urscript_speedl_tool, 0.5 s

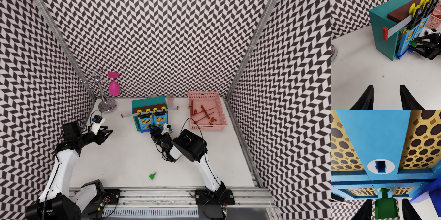R -109 791 501, -62 1 79, -1 100 -2, 43. L -329 671 415, 50 50 71, 82 0 -57, 36. Camera 878, -1 77 64, 100 1 0

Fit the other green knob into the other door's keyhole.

speedl(in_tool([-0.037, 0.022, -0.078, -0.16, 0.00, 0.02]), a=5) # right
rq_move(137) # right
speedl(in_tool([0.000, 0.000, 0.000, 0.00, 0.00, 0.00]), a=5) # left
rq_move(155) # left
